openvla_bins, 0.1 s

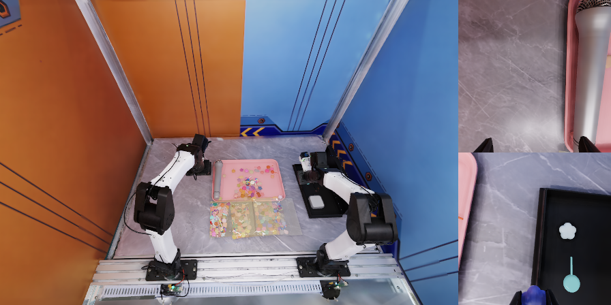R 374 122 962, -1 13 99, 99 -13 3, 17. L -139 98 921, 1 40 92, 100 -1 0, 65. Camera 887, -2 -66 -75

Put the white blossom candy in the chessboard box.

138 133 124 129 128 127 36 128 128 128 128 128 128 184
